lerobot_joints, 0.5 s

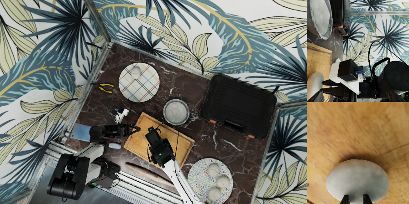R joints 56 129 111 -73 1 4, 239 58 63, -2 -1 -100, 78 -62 -1, 15. L joints 14 93 12 81 76 -90, 279 203 152, 46 -89 -1, 1 0 100, 79. Camera 331 141 909, 14 6 -99, 42 -91 0
{"right_j1.pos": 56.2, "right_j2.pos": 128.9, "right_j3.pos": 111.2, "right_j4.pos": -73.2, "right_j5.pos": 1.2, "right_j6.pos": 4.5, "right_grip.pos": 16, "left_j1.pos": 13.9, "left_j2.pos": 92.9, "left_j3.pos": 11.9, "left_j4.pos": 81.4, "left_j5.pos": 76.0, "left_j6.pos": -90.5, "left_grip.pos": 86}

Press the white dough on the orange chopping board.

{"right_j1.pos": 55.9, "right_j2.pos": 130.6, "right_j3.pos": 111.4, "right_j4.pos": -72.4, "right_j5.pos": 1.5, "right_j6.pos": 4.6, "right_grip.pos": 0, "left_j1.pos": 13.9, "left_j2.pos": 92.9, "left_j3.pos": 11.9, "left_j4.pos": 81.4, "left_j5.pos": 76.0, "left_j6.pos": -90.5, "left_grip.pos": 87}
